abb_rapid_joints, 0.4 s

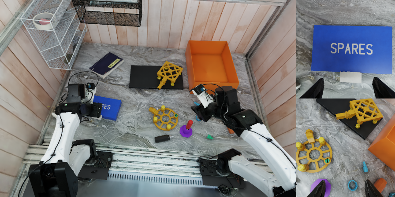R joints 27 49 41 -36 -6 -18, 234 -169 180, 59 42 -69, 68 -72 14, 57. L joints 10 48 33 -46 6 12, 218 321 106, 51 -2 -86, -8 -100 -2, 69. Camera -186 33 894, 52 3 -85, 7 -100 1
T_ROB_R: MoveAbsJ [26.7,48.5,40.8,-35.9,-6.2,-18.3], vmax, fine, tool0;
T_ROB_R: g_MoveTo 57.1;
T_ROB_L: MoveAbsJ [9.6,48.1,33.4,-45.5,6.2,12.3], vmax, fine, tool0;
T_ROB_L: g_MoveTo 68.6;

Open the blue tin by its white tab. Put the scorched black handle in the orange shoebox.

T_ROB_R: MoveAbsJ [53.5,71.6,58.8,-57.7,0.7,-25.1], vmax, fine, tool0;
T_ROB_R: g_MoveTo 53.6;
T_ROB_L: MoveAbsJ [10.5,48.3,32.5,-51.1,7.6,15.7], vmax, fine, tool0;
T_ROB_L: g_MoveTo 68.3;
